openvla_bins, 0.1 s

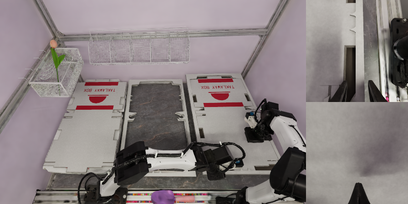R 487 191 811, 4 55 84, 100 -2 -4, 0. L 306 313 736, 61 48 63, 0 80 -60, 36. Camera 876, -3 -61 -79

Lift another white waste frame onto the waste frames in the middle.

127 132 130 125 127 129 0 129 129 129 128 128 128 96
